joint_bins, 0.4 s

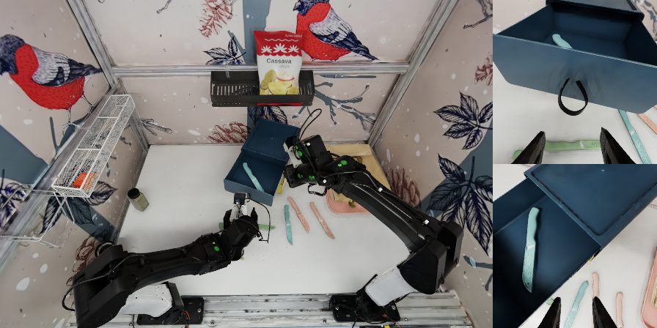R joints 35 89 87 -47 7 9, 359 -84 255, 59 28 -76, 39 -92 -4, 32. L joints -59 72 34 6 -41 -28, 268 68 168, 89 -21 -41, -19 -98 8, 51. Camera -125 66 884, 64 0 -77, -1 -100 0

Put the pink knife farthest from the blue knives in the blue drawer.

114 100 83 146 122 121 88 123 140 138 95 116 89 140
